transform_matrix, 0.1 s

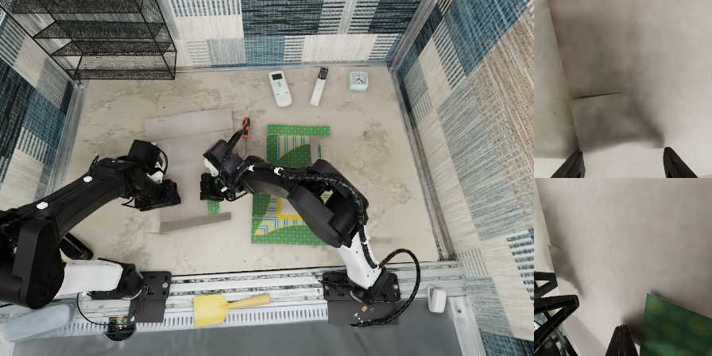R 246 136 15, -11 66 -74, 11 -73 -67, 0. L 226 238 18, 2 -14 -99, 16 -98 14, 59. Camera -11 -49 807, 37 0 -93, 1 -100 1
right matrix: 0.988 0.110 -0.108 0.246 0.154 -0.735 0.661 0.136 -0.006 -0.670 -0.743 0.015; gripper: 0.000
left matrix: 0.987 0.159 0.024 0.226 0.161 -0.978 -0.135 0.238 0.002 0.137 -0.991 0.018; gripper: 0.059

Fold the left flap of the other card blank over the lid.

right matrix: 0.988 0.082 -0.129 0.236 0.144 -0.787 0.599 0.119 -0.052 -0.611 -0.790 -0.008
left matrix: 0.987 0.158 0.033 0.228 0.161 -0.968 -0.194 0.229 0.001 0.197 -0.980 0.036; gripper: 0.058
